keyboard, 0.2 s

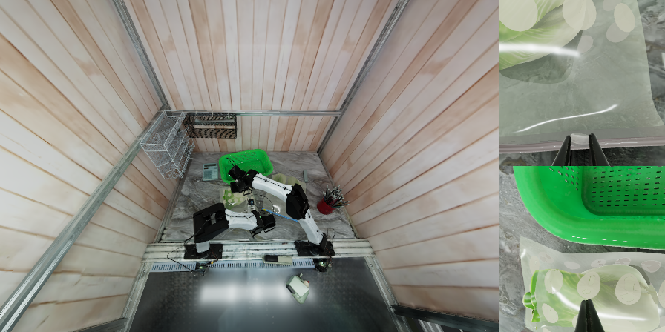R -87 788 448, -38 90 22, 90 30 30, 0. L -1 866 314, -21 76 61, 98 14 16, 15. Camera 886, 0 77 63, 100 0 0

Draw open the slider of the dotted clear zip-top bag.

L> x3
